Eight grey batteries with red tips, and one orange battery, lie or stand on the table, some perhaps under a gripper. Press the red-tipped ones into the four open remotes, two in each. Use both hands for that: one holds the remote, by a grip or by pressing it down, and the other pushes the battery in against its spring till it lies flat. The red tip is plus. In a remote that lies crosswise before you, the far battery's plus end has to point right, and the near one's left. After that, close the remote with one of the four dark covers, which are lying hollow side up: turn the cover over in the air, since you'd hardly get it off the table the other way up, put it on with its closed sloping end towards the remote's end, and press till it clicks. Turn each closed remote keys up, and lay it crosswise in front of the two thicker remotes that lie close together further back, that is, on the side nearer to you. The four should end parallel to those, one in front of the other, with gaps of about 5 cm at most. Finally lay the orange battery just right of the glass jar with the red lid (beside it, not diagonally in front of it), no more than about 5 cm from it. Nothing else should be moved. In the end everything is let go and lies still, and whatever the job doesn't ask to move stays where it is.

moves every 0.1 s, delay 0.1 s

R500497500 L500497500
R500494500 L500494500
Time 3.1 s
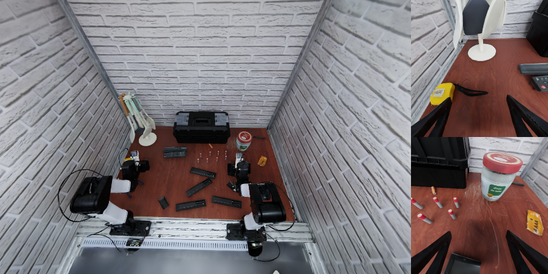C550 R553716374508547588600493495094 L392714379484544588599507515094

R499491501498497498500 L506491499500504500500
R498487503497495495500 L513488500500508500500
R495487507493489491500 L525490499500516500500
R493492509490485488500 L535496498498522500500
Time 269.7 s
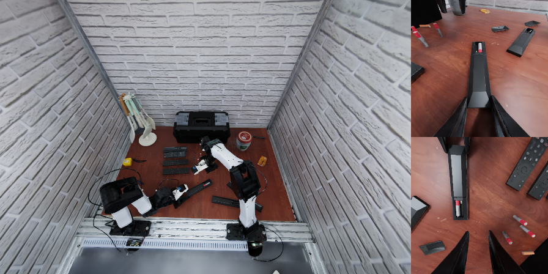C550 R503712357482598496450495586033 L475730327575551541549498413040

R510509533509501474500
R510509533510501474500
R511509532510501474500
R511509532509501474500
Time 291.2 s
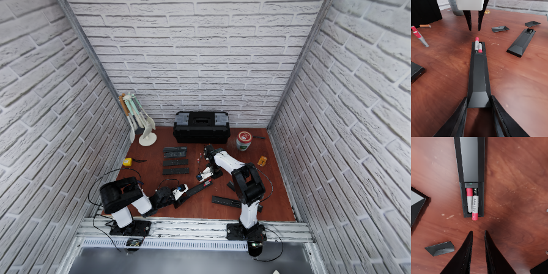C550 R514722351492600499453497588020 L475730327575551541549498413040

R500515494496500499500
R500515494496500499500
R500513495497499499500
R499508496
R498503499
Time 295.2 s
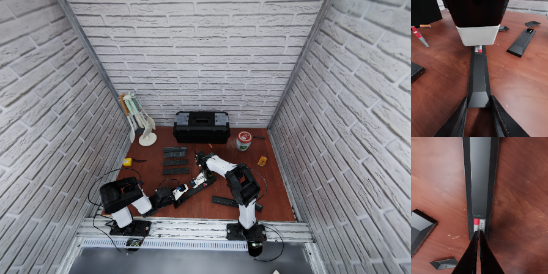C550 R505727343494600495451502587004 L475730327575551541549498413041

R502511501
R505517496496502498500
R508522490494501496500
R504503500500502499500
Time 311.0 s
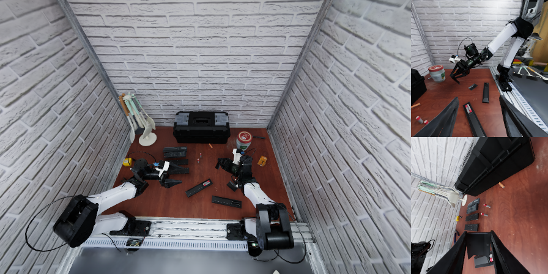C550 R522692365437534569557581513039 L472671331600501495495497400070

R464461492529480498490
R468465490527482498490
R474468491524484499490
R482473494519489499490
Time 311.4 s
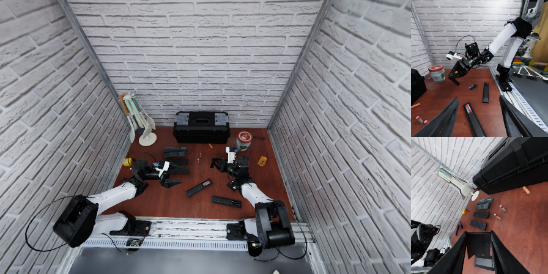C550 R513686362425522562554575539039 L472671331600501495495497400070

R485476495517491500490
R486479495515492500490
R486480494514492500490
R486481494513492500490
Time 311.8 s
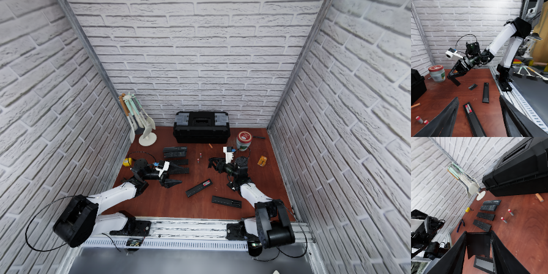C550 R509683360420516558551570551039 L472671331600501495495497400070

R487481495513493500490
R488482495512493500490
R489483495512493500490
R490484496511494500490
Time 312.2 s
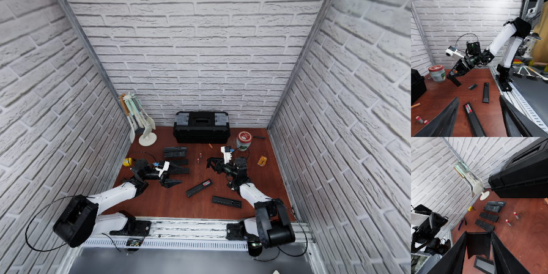C550 R506681358417512555548566558039 L472671331600501495495497400070

R492486497509496500490
R493487498508497500490
R495488499507498501490
R496488499507498501490
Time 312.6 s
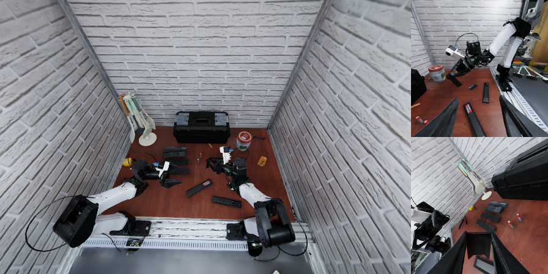C550 R505680358416511553547564561039 L472671331600501495495497400070

R496488500507498501490
R496488500506498501490
R497489500505498500490
R498491500504499500490
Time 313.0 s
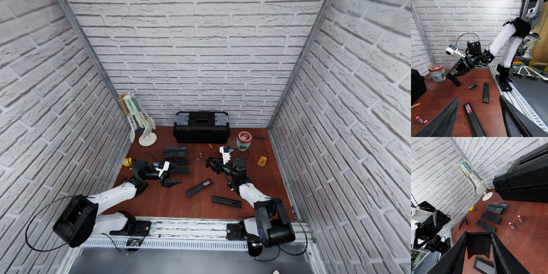C550 R505679357416509553546562563039 L472671331600501495495497400070

R499493501503499500490
R499493501
R499493502
R500495502
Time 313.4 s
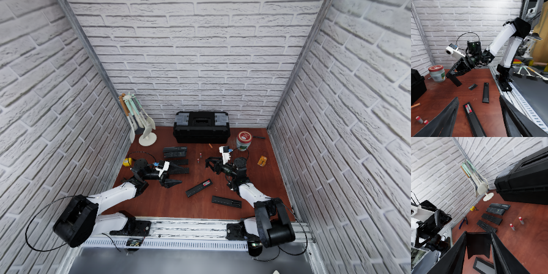C550 R505678357415508552545561565039 L472671331600501495495497400070

R500497501
hold
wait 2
R491495492506495500490
R482489484513490499490
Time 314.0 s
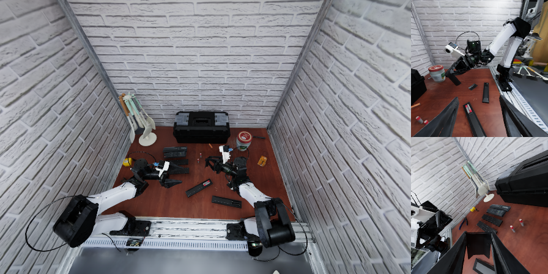C550 R504677357415507552545560566039 L472671331600501495495497400070

R476484476519485499490
R475483472522484499490
R477484470523484500490
R478487468523484500490
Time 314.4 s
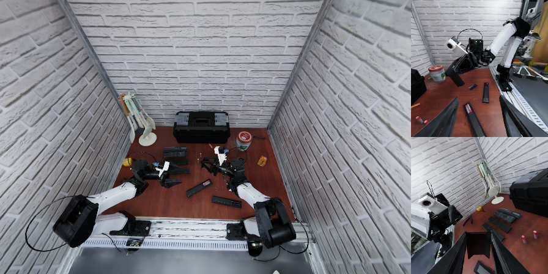C550 R497672351408499539535547581039 L472671331600501495495497400070

R480490466523484500490
R482493465523484500490
R483496464522485500490
R485498467520487501490
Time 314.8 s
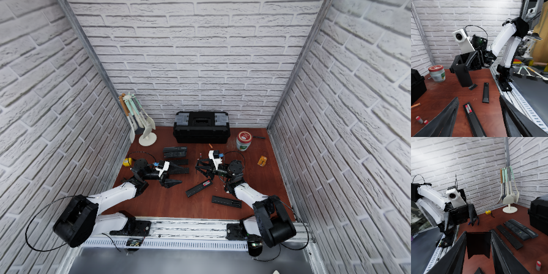C550 R490666341403490521518524595039 L472671331600501495495497400070

R488501473515490501490
R488503482510493500490
R488505488506496500490
R487506492503498499490
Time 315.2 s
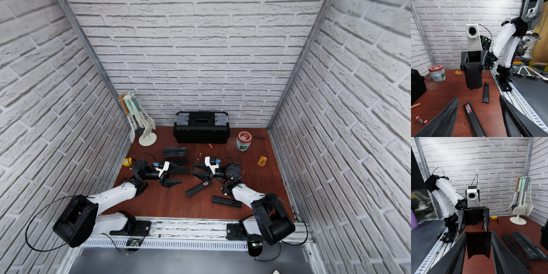C550 R486663332401486507506507600039 L472671331600501495495497400070

R489506497501499499490
R491504501500500499490
R493504505
R492505506498503499490
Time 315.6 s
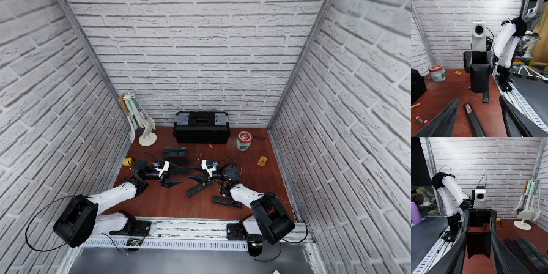C550 R483663329401486501501501600039 L472671331600501495495497400070

R491506507496503499490
R490507508495504499490
R493507510495504499490
R496507510495504499490
